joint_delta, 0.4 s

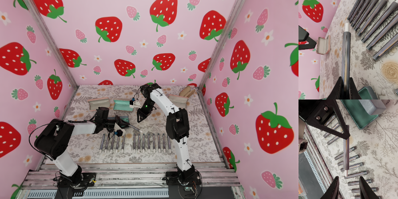R joints 28 123 116 -88 -29 -31, 310 -50 150, -29 41 -87, 76 -45 -46, 34. L joints -23 100 44 16 50 97, 307 39 87, 16 -90 -41, -50 28 -82, 13. Camera -148 -78 893, 65 -3 -76, -2 -100 3

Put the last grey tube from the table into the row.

R500513509481484492501 L502490513517514501487
